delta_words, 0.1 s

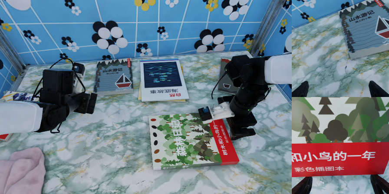R 258 510 313, -2 100 2, -7 -2 100, 93. L -252 462 412, -12 61 78, 95 29 -8, 93. Camera 542, -2 76 65, 100 3 0

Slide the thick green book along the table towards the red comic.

R left 43 down 12 near 4 tipnear 2 ccw 1 tipleft 3 open 1 L left 35 up 4 near 11 tipnear 1 cw 5 tipleft 8
